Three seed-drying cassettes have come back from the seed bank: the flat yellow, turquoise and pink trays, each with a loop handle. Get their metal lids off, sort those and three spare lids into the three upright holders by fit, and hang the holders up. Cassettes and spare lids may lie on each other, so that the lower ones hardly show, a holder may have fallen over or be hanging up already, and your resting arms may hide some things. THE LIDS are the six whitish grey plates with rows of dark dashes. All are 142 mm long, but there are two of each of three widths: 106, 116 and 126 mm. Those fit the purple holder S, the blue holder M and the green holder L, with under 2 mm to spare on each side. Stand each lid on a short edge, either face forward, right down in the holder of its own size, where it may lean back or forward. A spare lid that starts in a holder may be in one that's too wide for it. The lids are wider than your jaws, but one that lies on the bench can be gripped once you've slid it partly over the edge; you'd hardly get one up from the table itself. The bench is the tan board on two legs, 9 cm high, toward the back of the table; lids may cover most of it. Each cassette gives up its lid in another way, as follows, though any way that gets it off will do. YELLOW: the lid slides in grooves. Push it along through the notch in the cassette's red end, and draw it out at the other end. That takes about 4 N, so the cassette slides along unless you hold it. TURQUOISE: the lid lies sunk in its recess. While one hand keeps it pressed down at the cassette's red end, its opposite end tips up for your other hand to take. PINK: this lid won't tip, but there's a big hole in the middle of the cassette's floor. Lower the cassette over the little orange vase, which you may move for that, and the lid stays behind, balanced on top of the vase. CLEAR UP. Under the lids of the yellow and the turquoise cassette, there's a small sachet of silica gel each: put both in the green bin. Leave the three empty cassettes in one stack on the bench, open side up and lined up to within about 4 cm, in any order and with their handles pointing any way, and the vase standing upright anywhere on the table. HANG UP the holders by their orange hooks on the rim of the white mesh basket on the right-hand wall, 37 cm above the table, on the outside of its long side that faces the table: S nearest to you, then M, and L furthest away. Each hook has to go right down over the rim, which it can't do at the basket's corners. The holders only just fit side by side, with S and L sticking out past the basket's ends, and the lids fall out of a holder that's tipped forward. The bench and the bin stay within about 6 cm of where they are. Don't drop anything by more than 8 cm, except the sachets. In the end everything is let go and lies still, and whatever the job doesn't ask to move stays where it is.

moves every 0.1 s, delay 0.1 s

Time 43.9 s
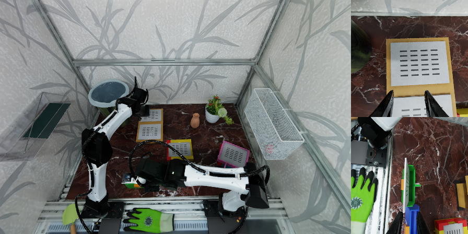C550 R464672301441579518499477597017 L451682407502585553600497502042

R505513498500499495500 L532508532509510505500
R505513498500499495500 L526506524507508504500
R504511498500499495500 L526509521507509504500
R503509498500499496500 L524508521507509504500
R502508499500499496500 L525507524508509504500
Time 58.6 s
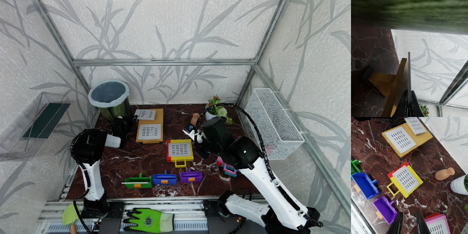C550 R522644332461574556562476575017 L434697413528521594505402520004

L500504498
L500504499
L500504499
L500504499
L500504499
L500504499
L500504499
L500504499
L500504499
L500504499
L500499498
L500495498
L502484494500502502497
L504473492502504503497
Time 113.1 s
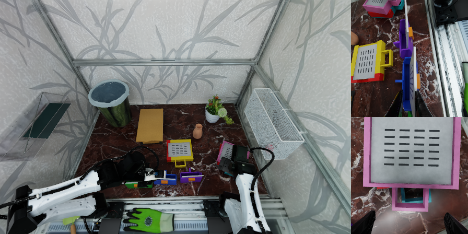C550 R577702325518591538589501455091 L481685309569570516500522402017

hold
R500503503 L504496507506502500500
R501506504 L508492515511504499500
R501514506501500500500 L515487527517505498500
R502521508 L520483536521506496500
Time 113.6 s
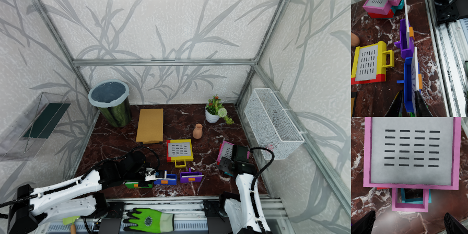C550 R577701326518591538589501455091 L482685310569570517498526403017

R502523506 L519484533519505495500
R502525505 L521487535521506495500
R503525507502499499500 L523490537523507494500
R502521506 L520490533520505494500
R501519505 L521491535521505493515
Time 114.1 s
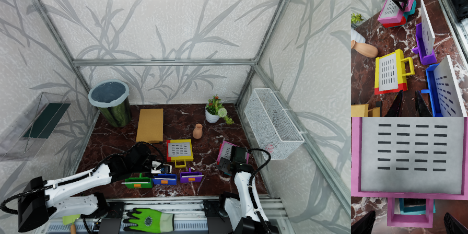C550 R578709327518591538590500455091 L489684323572564527493546411017

R501515505502500500500 L523491537523506493515
R501513503 L519494531519505494507
R500511501 L519495533521506494500
R500509499 L522492535524507493500
R499509498 L518494528520506494500
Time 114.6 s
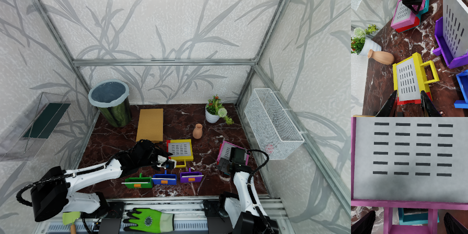C550 R579711329519590540590501455091 L496685335576554536490564424031

R499509497499500501460 L520495529521507493500
R498509497498500501460 L522491532524508492500
R499507497499500500479 L518491526519506493500
R499506498499500500488 L519491529521506493500
R498506498499500501488 L523485531524508491500
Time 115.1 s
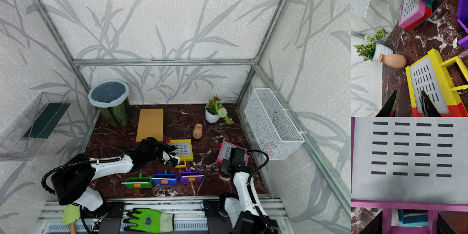C550 R579712329519590540590501455064 L502690346579545542487579439031

R498506496498500501488 L525487538528508490500
R498505496 L524492539529508490500
R498504496 L523491536530508490500
R498505496 L523487535532509489500
R498500496 L522485534532508488500
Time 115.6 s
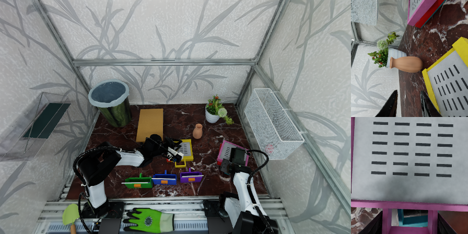C550 R579712329519589541589501455064 L510694361585528545489593464031

R497495495 L520487533531507488500
R497483495497499501490 L515488528527505489500
R496472495496498501490 L511489524523504491500
R492463498498492501490 L506487513516503493500
R490458505501486500490 L503486505511503495500
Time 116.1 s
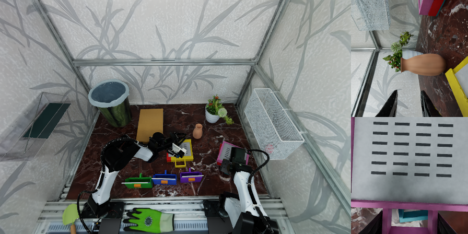C550 R578710328518591537590501456064 L516696374589507546496600493031

R486459511504481499490 L500489499506502496500
R482461514505478498490 L500493499504502497500
R478463517506475498490 L500496499502502498500
R476462519507474499490 L500498500
R476461521508474499490
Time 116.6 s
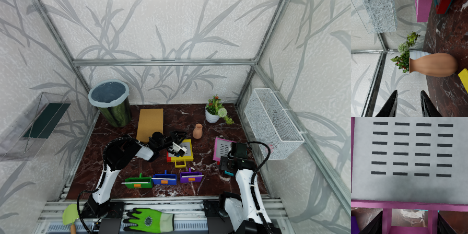C550 R574702329509591540597501475064 L517693374589500545500600499031

R475461523508474499490
R473462524509474499490
R472463525509474499490
R472464528509473499490
R471465530509473499490
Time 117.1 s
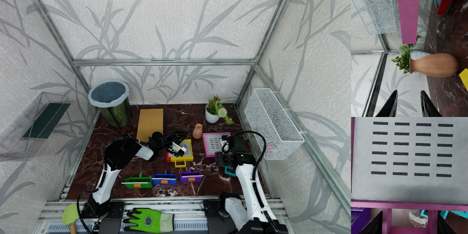C550 R564693336495589545600501509064 L517693374590499544501600500031

R472467536509472498490
R472467541510472498490
R477470549511473498490
R481471554512475499490
R485472550512478499490
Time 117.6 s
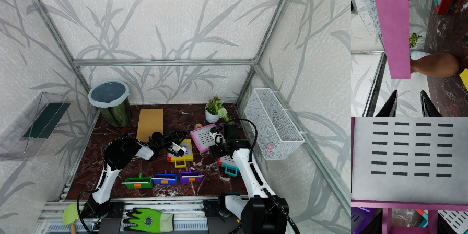C550 R556689348483590541592499539064 L517693374590499544501600500031

R488476548512481500490
R490478544511483500490
R492481541510486500490
R493481537510488500490
R495480530510491501490
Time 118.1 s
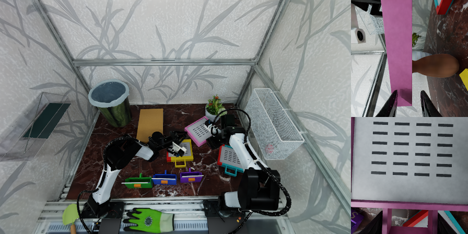C550 R553689361477589539582497557064 L517693374590499544501600500031

R496482525508493501490
R497483523507494501490
R498484521506495501490
R499485520506496501490
R500486518505497501490
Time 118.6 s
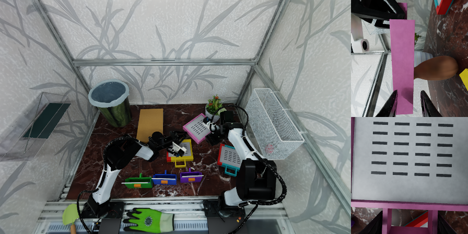C550 R553690367474588539578495563064 L517693374590499544501600500031

R500487518505497501490
R501488517504498501490
R501487514504498501490
R501487510504499501490
R501486508503500500490
